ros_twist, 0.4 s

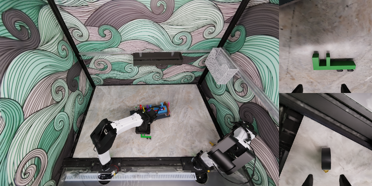R 93 -474 80, -6 -2 -100, -47 88 1, 36. L 194 52 72, 0 -1 -100, -6 -100 1, 52. Camera -114 61 905, 64 1 -77, -1 -100 -2

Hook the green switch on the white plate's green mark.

right_twist: {linear: {x: 0.000, y: 0.000, z: 0.000}, angular: {x: 0.00, y: 0.00, z: 0.00}}
right_gripper: {position: 0.036}
left_twist: {linear: {x: 0.013, y: 0.009, z: -0.071}, angular: {x: 0.00, y: 0.00, z: 0.03}}
left_gripper: {position: 0.052}
